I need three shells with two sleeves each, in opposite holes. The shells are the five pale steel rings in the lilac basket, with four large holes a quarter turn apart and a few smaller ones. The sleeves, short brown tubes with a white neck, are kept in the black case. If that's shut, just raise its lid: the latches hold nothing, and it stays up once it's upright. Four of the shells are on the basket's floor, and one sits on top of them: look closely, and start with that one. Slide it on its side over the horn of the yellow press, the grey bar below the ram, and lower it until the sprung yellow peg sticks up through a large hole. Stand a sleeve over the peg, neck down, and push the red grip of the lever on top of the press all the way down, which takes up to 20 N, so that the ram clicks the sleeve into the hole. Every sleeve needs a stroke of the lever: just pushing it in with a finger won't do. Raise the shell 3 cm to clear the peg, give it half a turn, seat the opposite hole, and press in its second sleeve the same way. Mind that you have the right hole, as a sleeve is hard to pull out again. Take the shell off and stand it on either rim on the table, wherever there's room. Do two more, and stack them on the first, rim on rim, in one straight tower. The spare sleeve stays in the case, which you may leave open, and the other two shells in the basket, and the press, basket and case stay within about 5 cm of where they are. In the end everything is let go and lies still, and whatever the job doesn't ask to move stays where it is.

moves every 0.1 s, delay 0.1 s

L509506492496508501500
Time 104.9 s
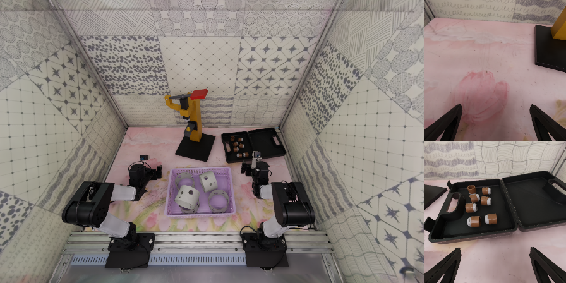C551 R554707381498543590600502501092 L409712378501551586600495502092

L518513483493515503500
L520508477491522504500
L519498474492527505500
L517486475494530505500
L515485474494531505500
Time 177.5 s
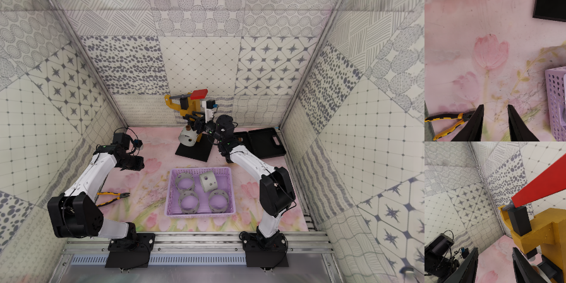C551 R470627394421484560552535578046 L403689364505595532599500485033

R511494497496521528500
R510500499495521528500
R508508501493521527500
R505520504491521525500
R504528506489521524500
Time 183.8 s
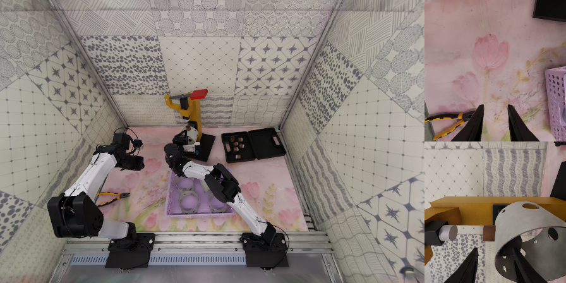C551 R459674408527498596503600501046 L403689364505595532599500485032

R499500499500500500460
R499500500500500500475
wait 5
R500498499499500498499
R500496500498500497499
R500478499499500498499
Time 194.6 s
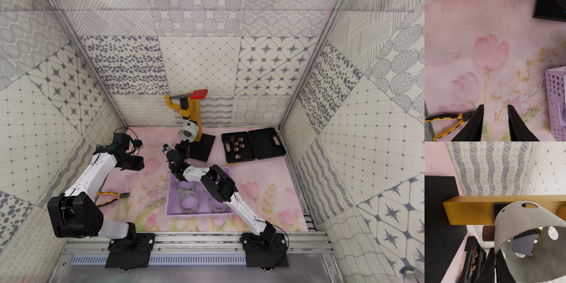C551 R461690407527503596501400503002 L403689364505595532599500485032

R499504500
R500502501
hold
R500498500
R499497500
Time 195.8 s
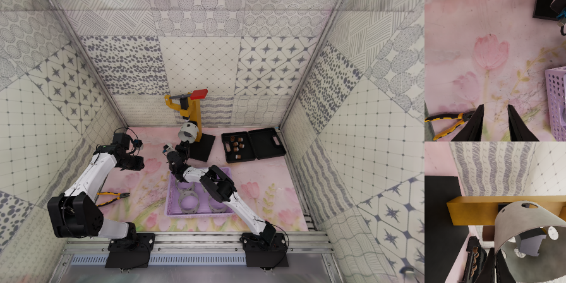C551 R461693407527502596500400502002 L403689364505595532599500485032

R499508500
R500506500
R500504500
R500505500501500500499
R500508500
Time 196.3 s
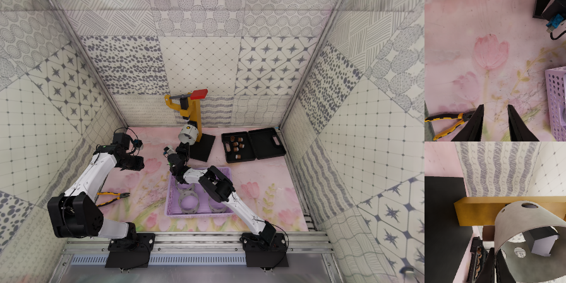C551 R461697407527502596500400502002 L402689364505595532599500485032

R500509500
R500510500
R500510500
R500511500
R500511500499500497499
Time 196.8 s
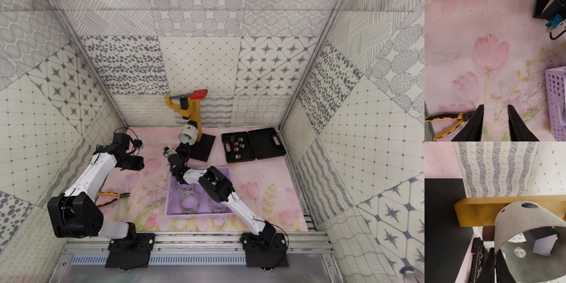C551 R460697408527501596502400500002 L402689364505595532599500485032

R500511500499500497499
R500511499498500497499
R501512499498500497499
R501512499498500497499
R501512500498500497499
R501511499498500497499
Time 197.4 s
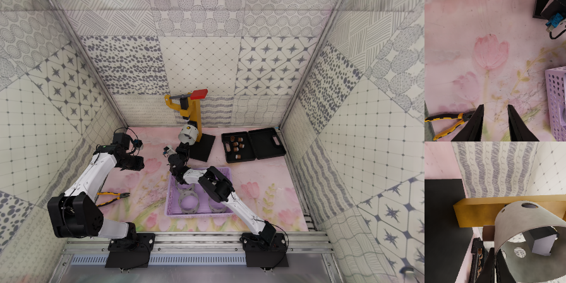C551 R460697408527500596502400500002 L402689364505595532599500485032

R501511499498500497499
R501511499498500497499
R501512500498500496499
R502513500498500496499
R502512500498500496499
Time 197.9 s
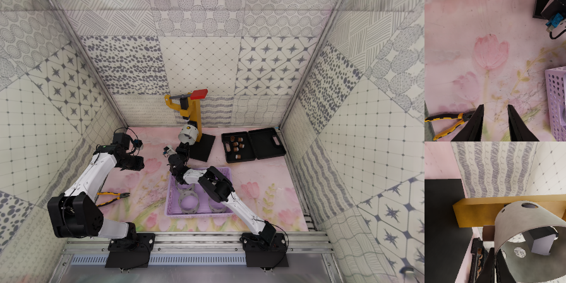C551 R460697408527500596502400499002 L402689364505595532599500485032

R501513500498500497499
R501513500497500497499
R501513500497500497499
R501513500497500497499
R501513500497500497499
R501513500497500497499
R501513500497500497499
R501513500497500496499
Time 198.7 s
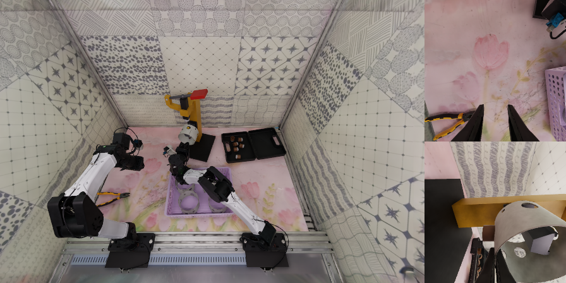C551 R460696408527499596502400499002 L402689364505595532599500485032

R502514500497500496499
R501514500497500496499
R502513500497500496499
R502513500497500496499
R501513500497500496499
R501513500497500496499
R501513500497500496499
R502512500498500497499
R502511500498500497499
R502513500497500497499
R502514500497500496499
R502513500497500497499
R502513500497500496499
R502513500497500496499
R502512500497500496499
R502512500498500496499
R501511500498500497499
R502511500498500497499
R501511500498500497499
R502514499496500497499
R502517499495501497499
R502516497493501497499
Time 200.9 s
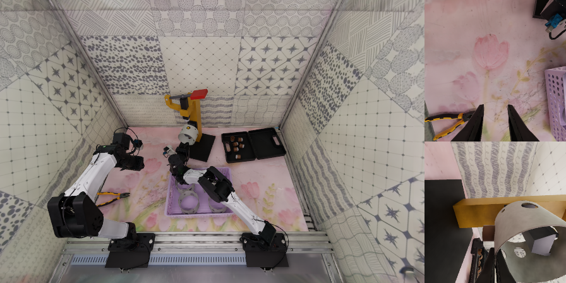C551 R460697408526500596502400499002 L402689364505595532599500485032

R502514496493501497499
R501509495493501498499
R501502493494501500499
R501500494495501500499
R500498495496501500499
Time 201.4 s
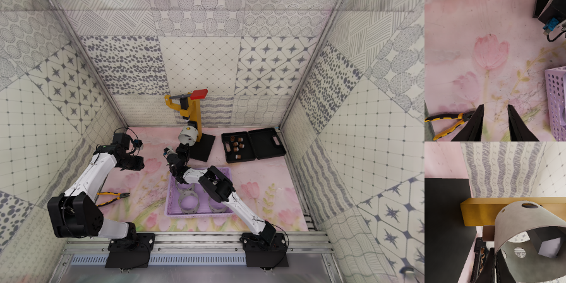C551 R460699407526506596502400505002 L402689364505595532599500485032

R499497496
R499497496
R499497496
R499497496
R499497496
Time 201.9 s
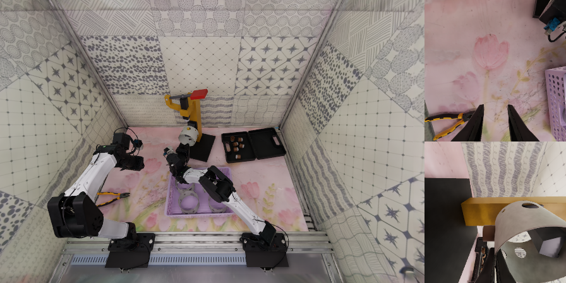C551 R460699407526506596502400505002 L402689364505595532599500485032

R499497496
R499497496497500499529
R499497496497500498529
R499493496498501499520
R498491496
R498490497
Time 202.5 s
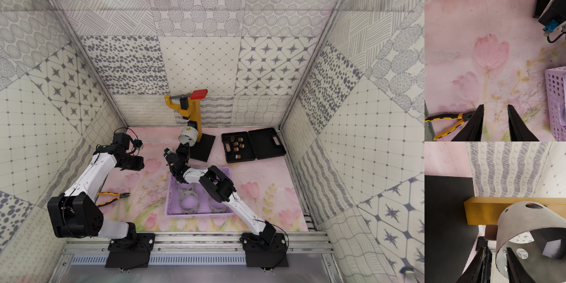C551 R460700407526508596501400508030 L402689364505595532599500485032

R498489497
R498488497
R498488497
R498488497
R499489498
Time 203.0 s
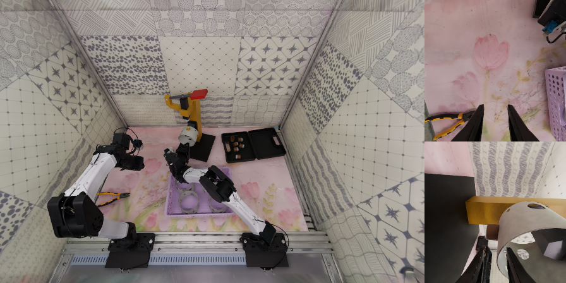C551 R461701407526509596499400510030 L402689364505595532599500485032

R500489499
R500490499
R500491499
R499491499
R498491500
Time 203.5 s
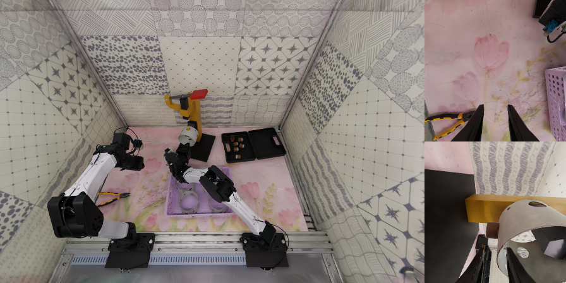C551 R461700407528509596499401510030 L402689364505595532599500485032

R498491500
R498491500
R497491498
R496491496501498501500
R495488491501497501500
R493485487501496501500
R490472484503496504500
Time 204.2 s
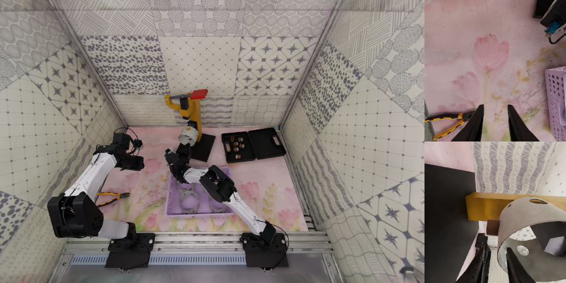C551 R462701405528510595497401511030 L402689364505595532599500485032

R487460484505495506500
R486454481502494508500
R486447478500492511500
R494451475493491512506
R502452476488490514506
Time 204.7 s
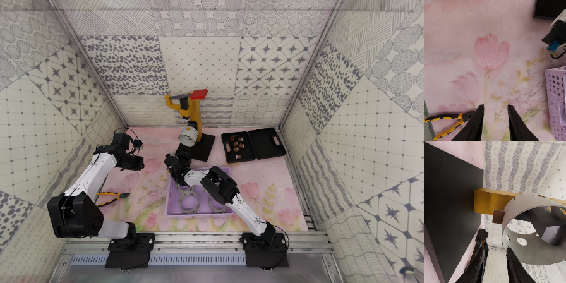C551 R463701398525516595489402519031 L402689364505595532599500485032

R514450482485491516500
R522444487483493518500
R526439493484495520500
R527437497484496521500
R528441502484496521500
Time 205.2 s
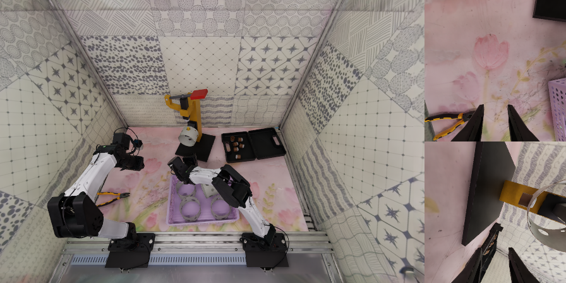C551 R474704387519546587483415549035 L402689364505595532599500485032

R526447505484495520500
R526453508484494519500
R526455510484494519500
R524455514486493519500
R523454518488492518500
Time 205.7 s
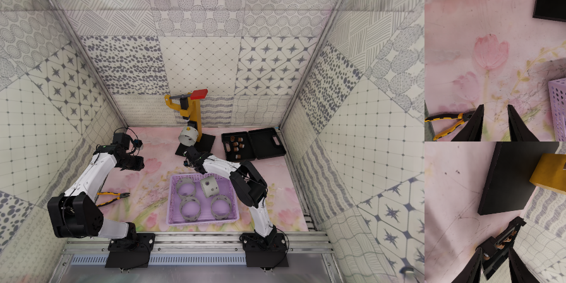C551 R493705385518575564485438577035 L402689364505595532599500485032

R510450520495493518500
R507448524497492518500
R506445530499492518500
R506445533501493517500
R513451536500494515500
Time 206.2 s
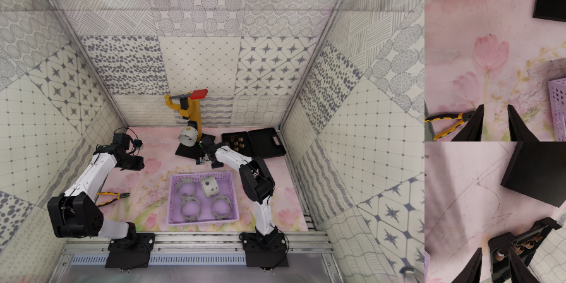C551 R508708385514591540486462591035 L402689364505595532599500485032

R516460535498494513500
R517468534496493512500
R521472533496493511500
R523471532496494510500
R522469532497494510500
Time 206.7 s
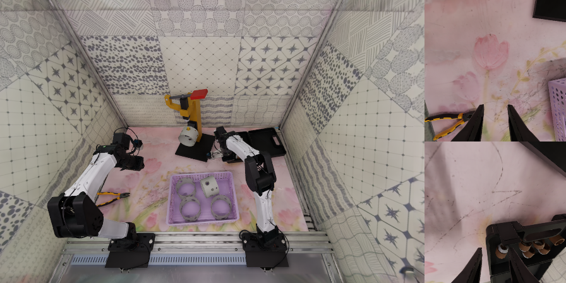C551 R522710389511598519486483598035 L402689364505595532599500485032

R516470540503496510500
R511471544508498510500
R506471546512499510500
R502469547514499510500
R500466546516500510500
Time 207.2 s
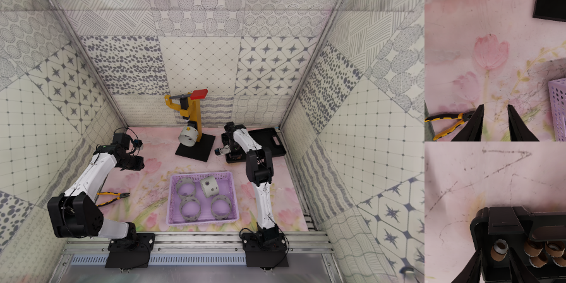C551 R533715396509599504487497599035 L402689364505595532599500485032

R498463543517500509500
R498462541517500509500
R497462540517499508500
R497462540517499508500
R498463539517499508500
